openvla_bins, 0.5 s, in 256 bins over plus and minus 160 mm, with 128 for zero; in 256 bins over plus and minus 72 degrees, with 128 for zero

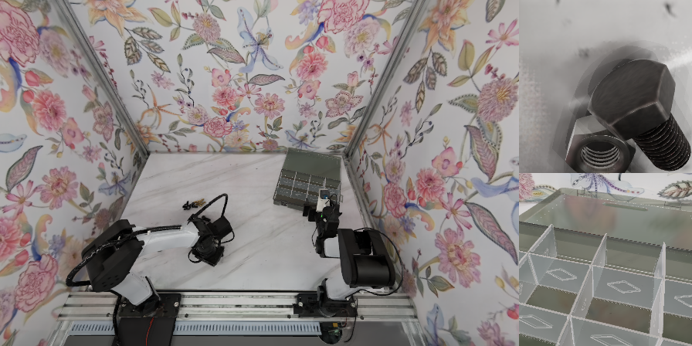R 251 121 933, 7 -54 84, 100 2 -7, 95. L -189 340 864, -2 65 76, 91 32 -25, 40. Camera 899, 0 -64 -77

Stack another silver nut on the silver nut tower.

128 128 128 128 128 128 255 128 129 128 128 128 128 110
